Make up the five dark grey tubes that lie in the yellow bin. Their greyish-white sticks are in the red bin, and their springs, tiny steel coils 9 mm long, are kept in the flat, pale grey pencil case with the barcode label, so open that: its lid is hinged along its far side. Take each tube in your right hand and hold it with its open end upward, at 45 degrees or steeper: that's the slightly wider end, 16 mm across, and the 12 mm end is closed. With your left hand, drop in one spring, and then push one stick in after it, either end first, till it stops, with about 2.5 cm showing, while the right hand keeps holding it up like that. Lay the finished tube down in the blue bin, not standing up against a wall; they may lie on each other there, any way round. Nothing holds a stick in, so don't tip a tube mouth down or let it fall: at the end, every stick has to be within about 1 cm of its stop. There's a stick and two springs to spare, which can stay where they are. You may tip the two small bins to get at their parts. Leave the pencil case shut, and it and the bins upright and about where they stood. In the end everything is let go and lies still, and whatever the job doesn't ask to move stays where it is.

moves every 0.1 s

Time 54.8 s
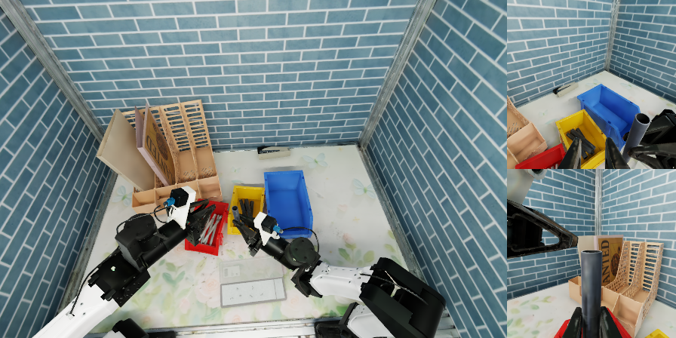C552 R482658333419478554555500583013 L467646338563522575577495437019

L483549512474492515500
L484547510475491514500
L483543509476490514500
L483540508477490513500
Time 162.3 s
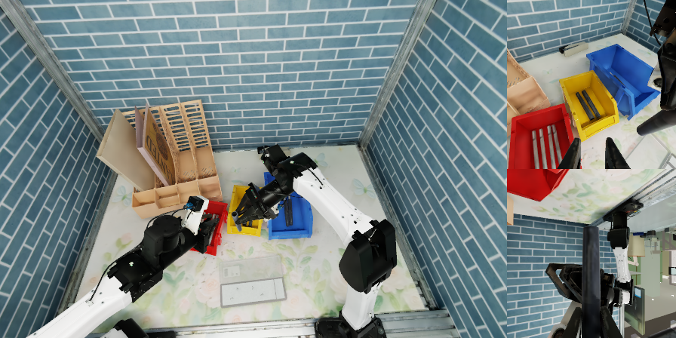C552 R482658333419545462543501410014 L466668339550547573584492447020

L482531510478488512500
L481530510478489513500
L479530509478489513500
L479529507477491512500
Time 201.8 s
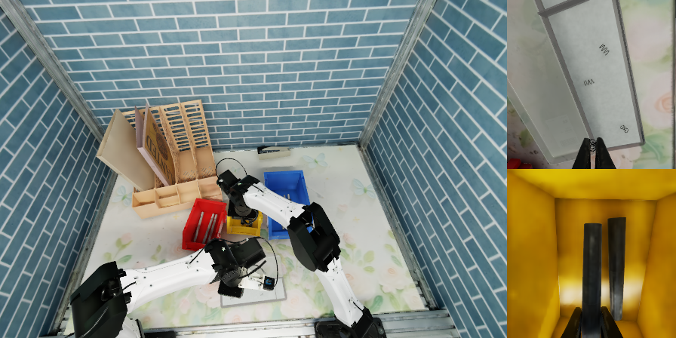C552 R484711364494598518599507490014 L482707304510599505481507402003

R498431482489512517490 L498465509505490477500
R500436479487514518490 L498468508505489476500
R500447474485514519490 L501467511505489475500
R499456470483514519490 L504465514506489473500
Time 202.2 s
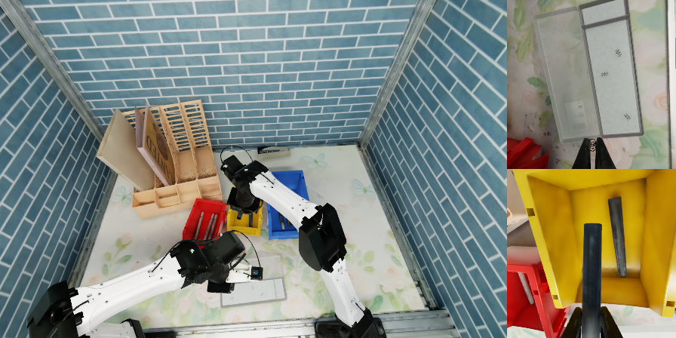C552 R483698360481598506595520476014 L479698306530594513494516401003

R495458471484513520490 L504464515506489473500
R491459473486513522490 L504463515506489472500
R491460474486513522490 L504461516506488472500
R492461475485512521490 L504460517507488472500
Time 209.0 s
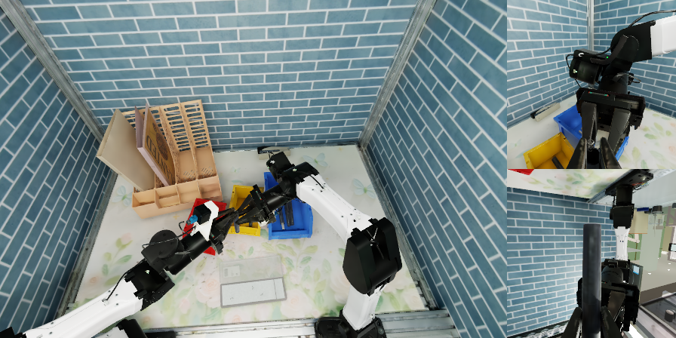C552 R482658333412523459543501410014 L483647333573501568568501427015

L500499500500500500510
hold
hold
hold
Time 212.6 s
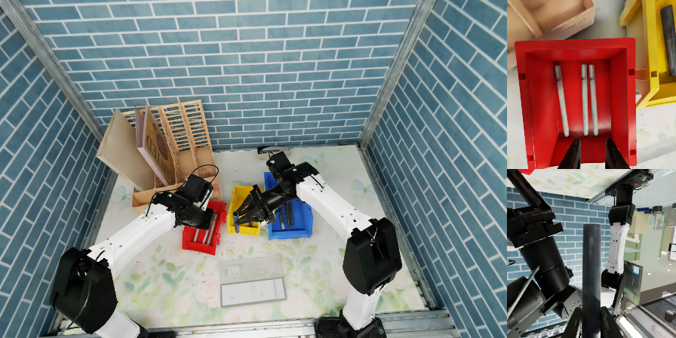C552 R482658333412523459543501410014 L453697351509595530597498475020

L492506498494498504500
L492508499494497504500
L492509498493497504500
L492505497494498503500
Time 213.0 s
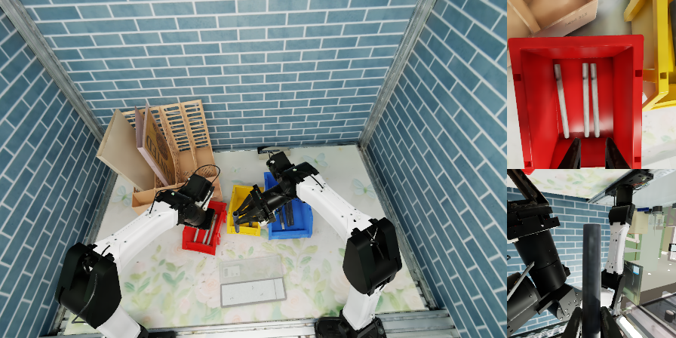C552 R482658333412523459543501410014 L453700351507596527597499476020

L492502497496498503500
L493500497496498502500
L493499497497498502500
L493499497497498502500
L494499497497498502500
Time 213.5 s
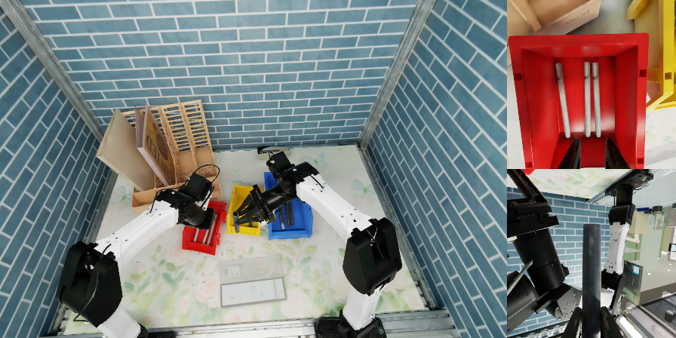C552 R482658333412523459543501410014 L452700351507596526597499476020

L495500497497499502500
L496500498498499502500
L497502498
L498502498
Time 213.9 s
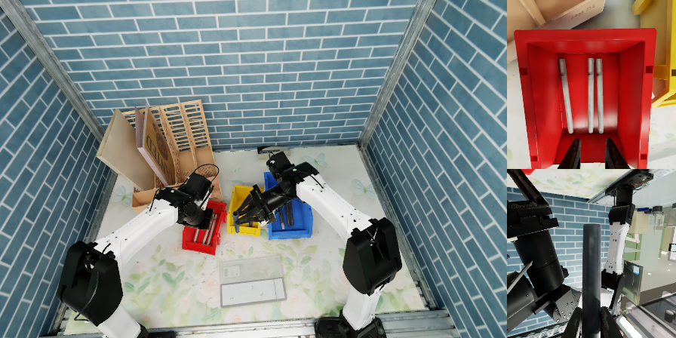C552 R482658333412523459543501410014 L451700351505597524597501477020

hold
hold
hold
L503503507
L506505514500500499500
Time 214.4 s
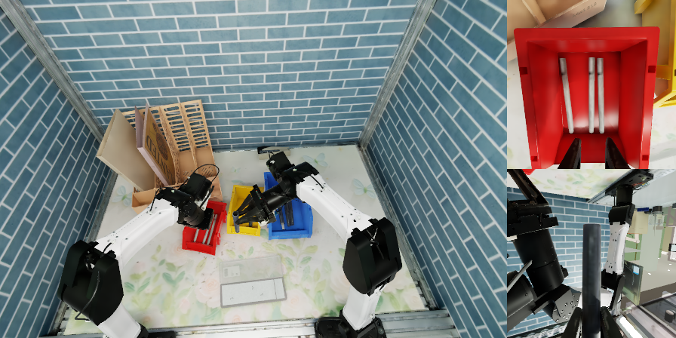C552 R482658333412523459543501410014 L451700351505597523597501478020

L510512525499500499487
L513518533499500499487
L511515526499500499494
L511518520
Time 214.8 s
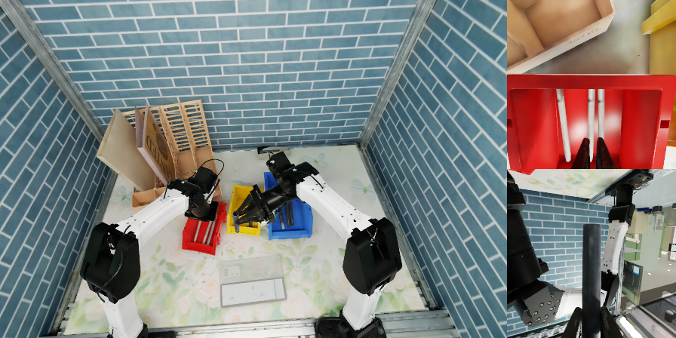C552 R482658333412523459543501410014 L453706359503598521598501479004

L510517515502501498500
L510514514503501497500
L507515510502501497500
L505514505
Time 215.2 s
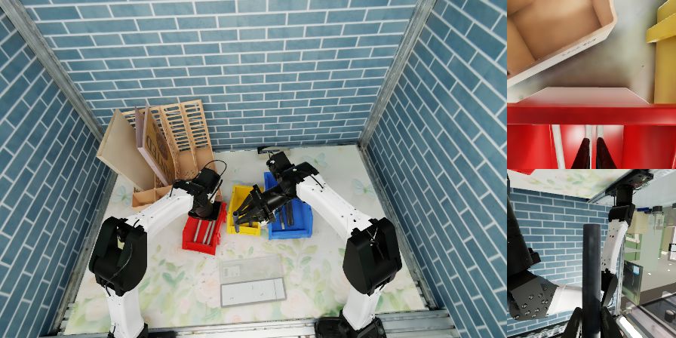C552 R482658333412523459543501410014 L455711363503598521598501479004

L503515501
L502518498499501499500
L502517496
L502515497
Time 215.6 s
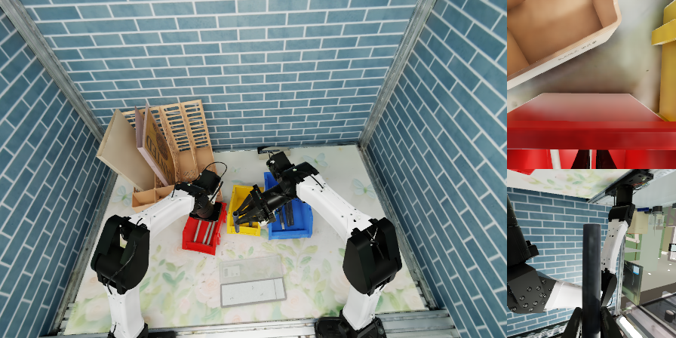C552 R482658333412523459543501410014 L455714363503598522598501479004

L502514496
L501515496
L501514496
L501513496
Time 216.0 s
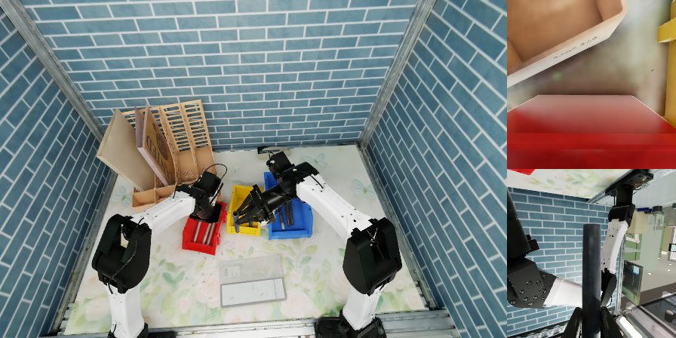C552 R482658333412523459543501410014 L455716363503598522598501479004

L501511496498501499500
L501510496
L501509496
L502507496
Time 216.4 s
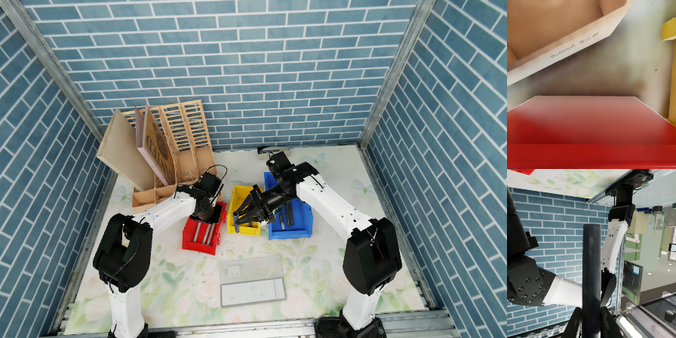C552 R482658333412523459543501410014 L454717363503598521598501479004

L502506496
L502506496
L501506496
L500505497
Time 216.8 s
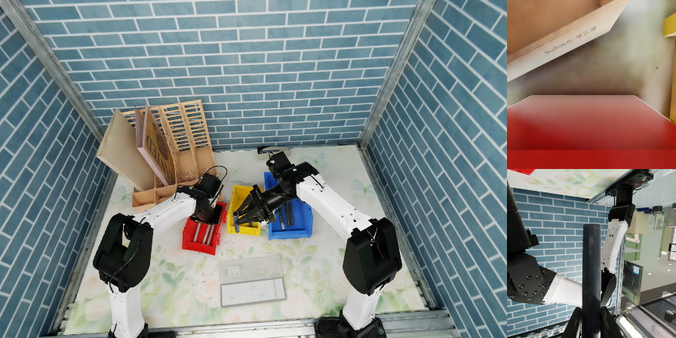C552 R482658333412523459543501410014 L455718362504598520598500479004

L501503499
hold
hold
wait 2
L500501500500501501517
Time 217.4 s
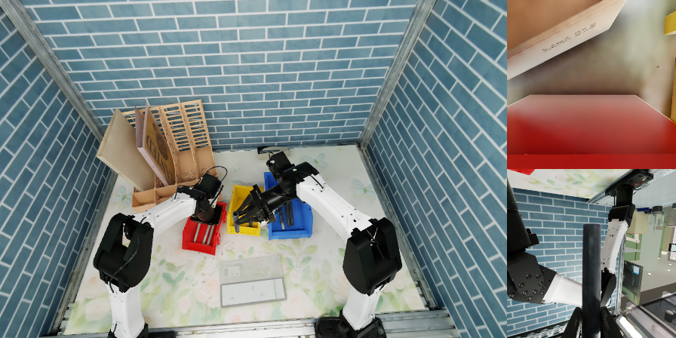C552 R482658333412523459543501410014 L455719362504598520598500479008

L500501500500501501517
L499501499500501501510
L498501498
L498501498
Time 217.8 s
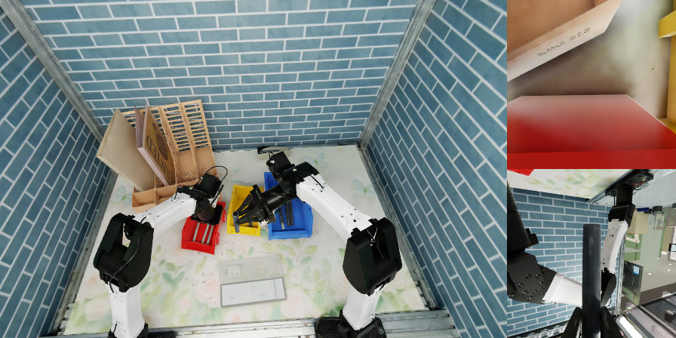C552 R482658333412523459543501410014 L455719363505598521598499479021

L498501498
L498488499501500501500
L499476501502500500500
L499466500
L499455500
L498449496504500499500
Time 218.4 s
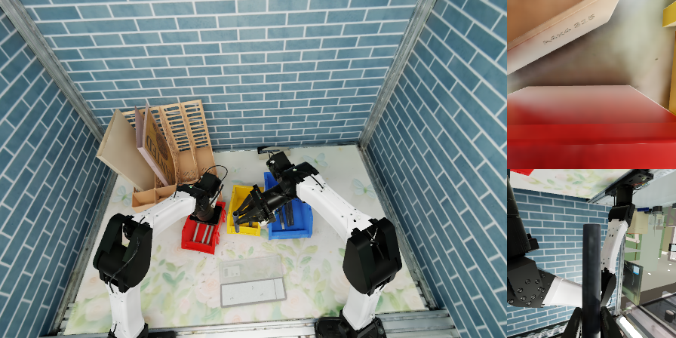C552 R482658333412523459543501410014 L454717361503598517598501478021

L496445491506500498500
L494451486506500498500
L493461484505500498500
L492473483503500498500
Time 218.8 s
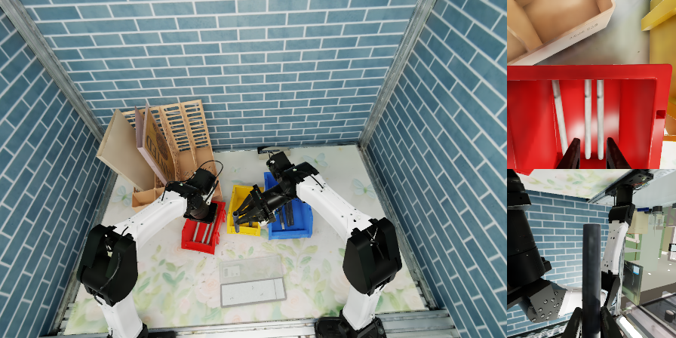C552 R482658333412523459543501410014 L452705357504598521598501478021

L494480485
L496480489503500498500
L498478492504500498500
L499479493504500498500
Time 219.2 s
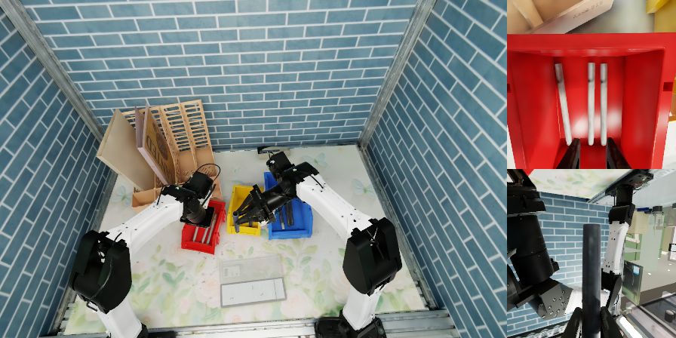C552 R482658333412523459543501410014 L451704354503598520598501478021

L498481492504500498500
L497483491503500498500
L498483493503500498500
L500482497504500498500
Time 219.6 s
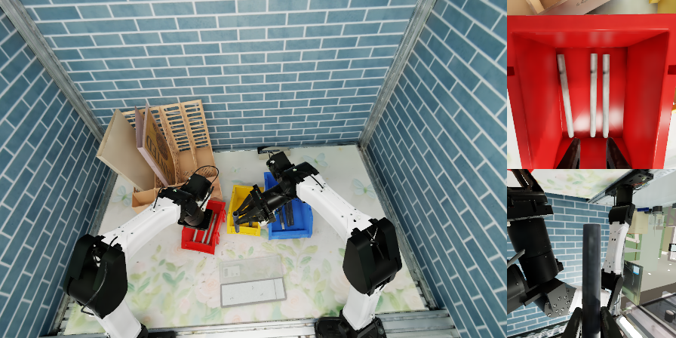C552 R482658333412523459543501410014 L449704351503598520598501478021

L502483499504500498500
L501484499504500498500
L501484500504500498500
L501484500504500497500
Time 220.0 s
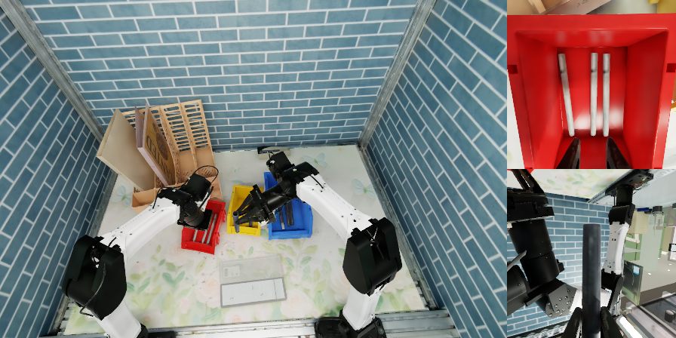C552 R482658333412523459543501410014 L449703351503598521598501478021

L502485501504500498500
L502491500
L501498500
hold
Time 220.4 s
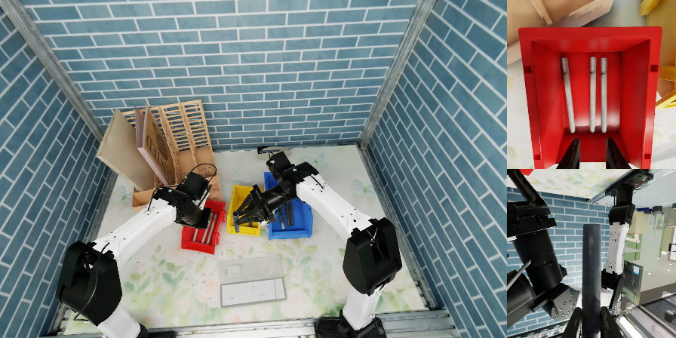C552 R482658333412523459543501410014 L449700351505597524598501478021

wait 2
L506501511500500497500
L511502521500500494500
L516507534500500491494
L520512542500499490494
L517513540500499491500
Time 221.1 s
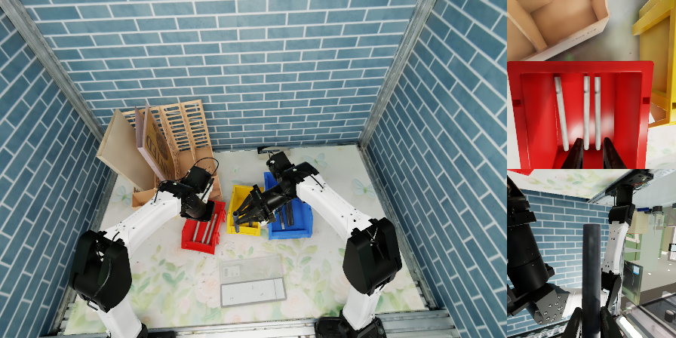C552 R482658333412523459543501410014 L453702359509597523598496479016

L516517537501499492500
L515518533502499493500
L512516527503500494500
L509517517502500495500
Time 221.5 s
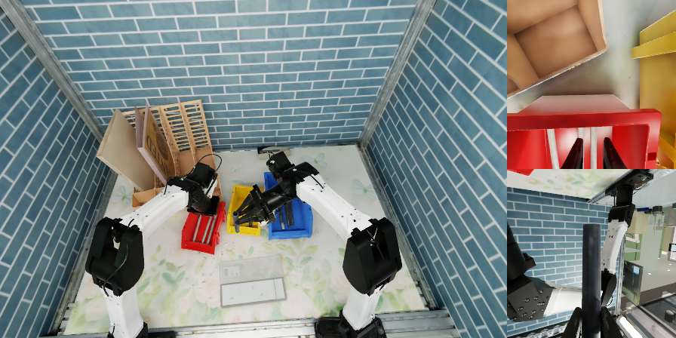C552 R482658333412523459543501410014 L456708366512597523598493480016

L507516509501500496500
L506518505
L504522500498500498500
L503523499
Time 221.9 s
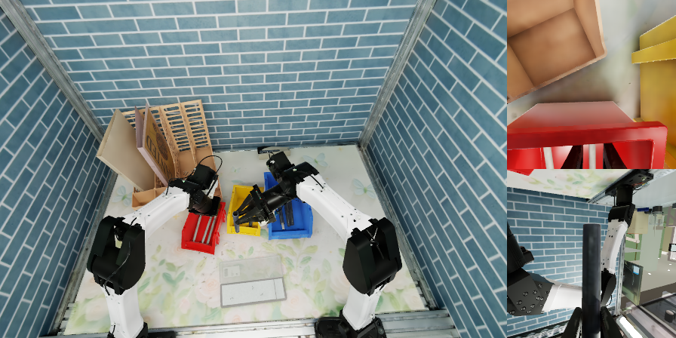C552 R482658333412523459543501410014 L456710367513596524598492479016

L504521500
L503517500498501499500
L503517500
L503517500
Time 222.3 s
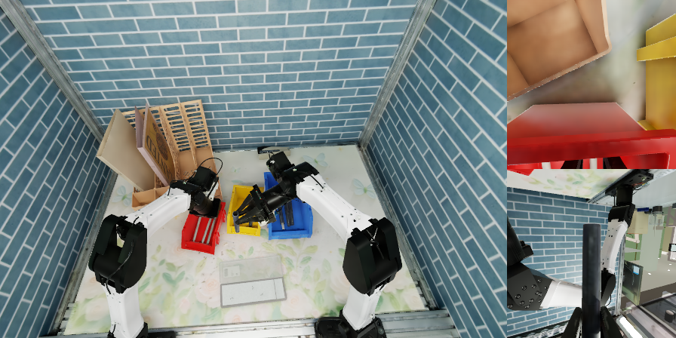C552 R482658333412523459543501410014 L456713367513596524598492479016

L503519499
L503517499
L503515500
L504512501
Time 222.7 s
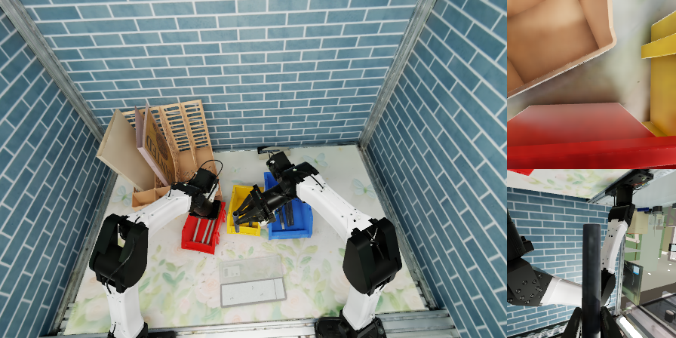C552 R482658333412523459543501410014 L456714366513596523598492480016

L504511501
L503511501
L503511500
L503510500
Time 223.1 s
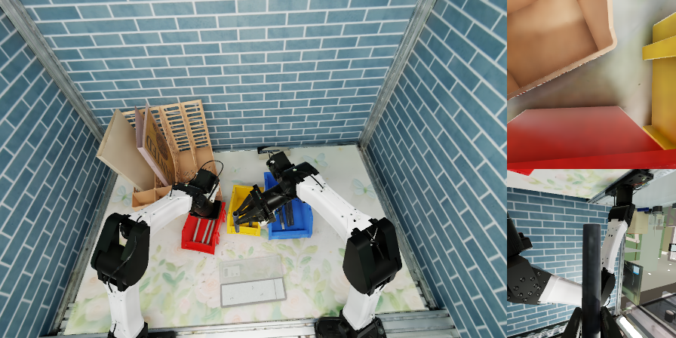C552 R482658333412523459543501410014 L457716366514596523597491479016

L502506500
hold
hold
hold
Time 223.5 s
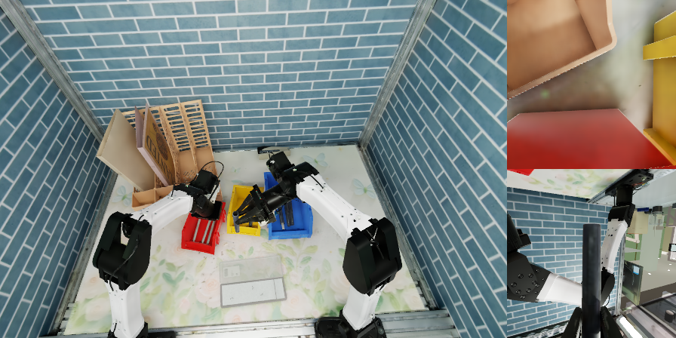C552 R482658333412523459543501410014 L457717367515596522597490479016

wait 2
L500502500
L500505500
L500506500
L500509500
L500509499499499501500
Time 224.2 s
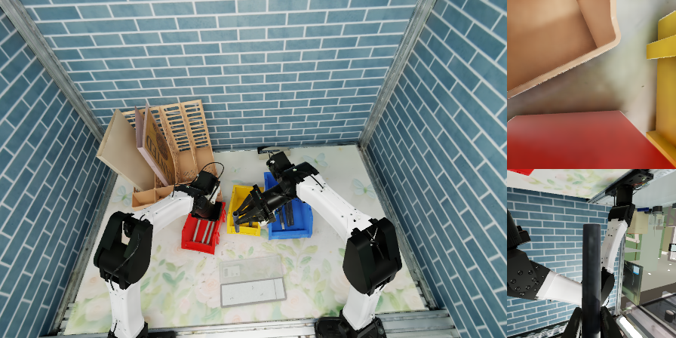C552 R482658333412523459543501410014 L457719366514596522597490479016

L500508499
L500504500
hold
hold
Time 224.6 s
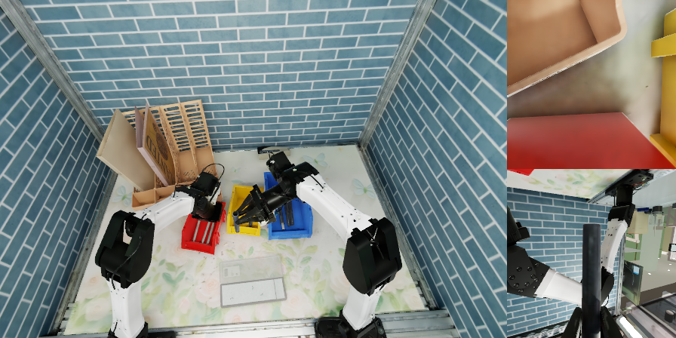C552 R482658333412523459543501410014 L457720366514597521597490479016

hold
L500501501500500500491
L500500501500500500491
hold
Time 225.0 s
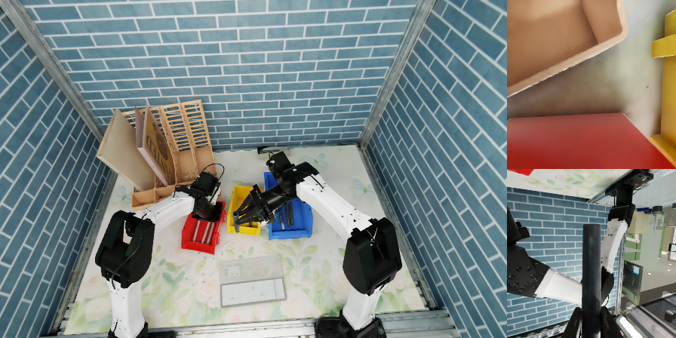C552 R482658333412523459543501410014 L457720366514597521597490479008

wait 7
L499486502501500499500
L498472503503500499500
L496457501503501499500
L495444498504501498500
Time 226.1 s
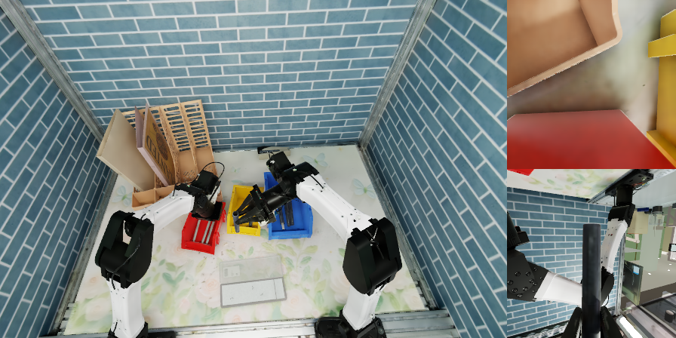C552 R482658333412523459543501410014 L457717366514597520597491479008

L501428496508504496500
L507418494511506494500
L512421494514507492500
L514429494516508491500
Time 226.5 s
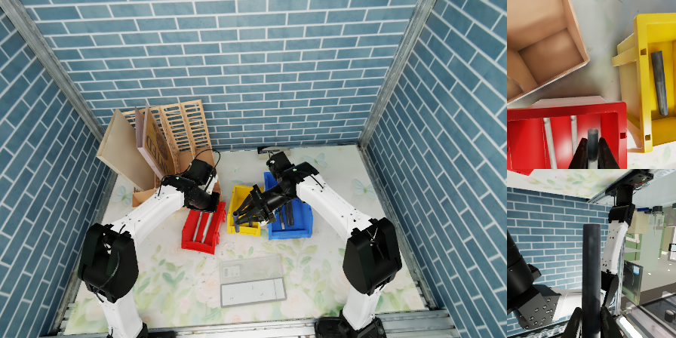C552 R482658333412523459543501410014 L459697366519593530596488475008

L519440494519509490500
L521445497522509489500
L522449499525508487500
L523449502527508486500
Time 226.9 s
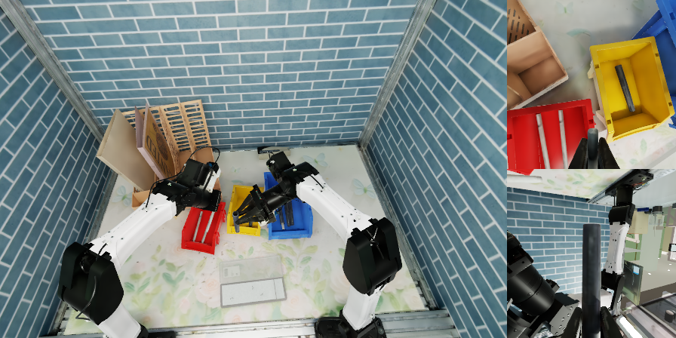C552 R482658333412523459543501410014 L464686364528586542593486467008

L522445503529507486500
L522442503530507485500
L521438501530507485500
L519435500530507485500
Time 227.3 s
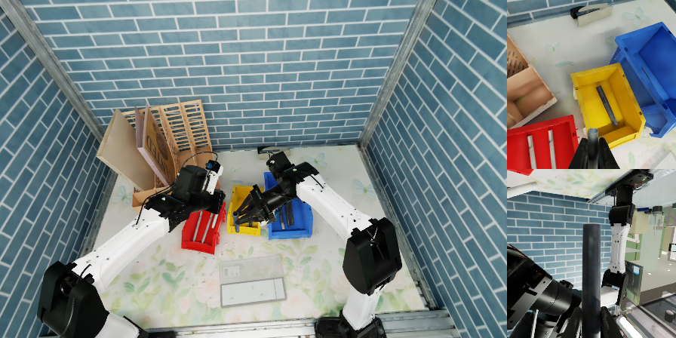C552 R482658333412523459543501409014 L469676363539572557589485458008

L517432497530507485500
L515431493531507485500
L513430488531508485500
L512428485531508485500
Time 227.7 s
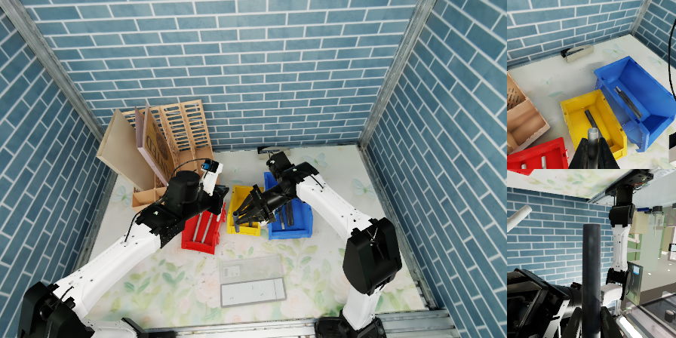C552 R482658333412523459543501409014 L474662361551550570584487448008

L509425481531508484500
L507424477531507484500
L504424472530507484500
L501423468530508484500
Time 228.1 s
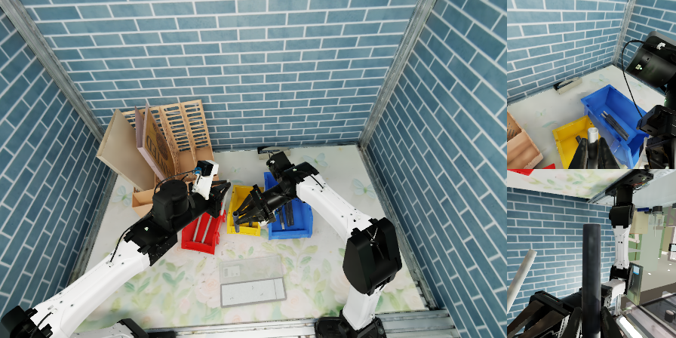C552 R482658333412523459543501409014 L477646355560526575579491440008

L497424465530508484500
L494426461530507484500
L493428457530507483500
L492430454529508483500
